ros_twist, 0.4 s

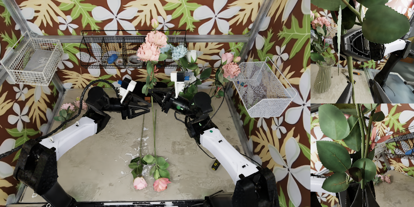R 339 -51 422, 40 89 21, 85 -28 -45, 4. L 304 -34 369, -18 -98 9, -93 20 31, 33. Camera -97 -56 899, 62 -1 -78, -2 -100 0

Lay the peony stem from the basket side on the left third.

right_twist: {linear: {x: 0.002, y: 0.000, z: -0.003}, angular: {x: 0.00, y: -0.01, z: -0.01}}
right_gripper: {position: 0.000}
left_twist: {linear: {x: -0.004, y: 0.005, z: -0.001}, angular: {x: 0.01, y: -0.01, z: 0.00}}
left_gripper: {position: 0.034}
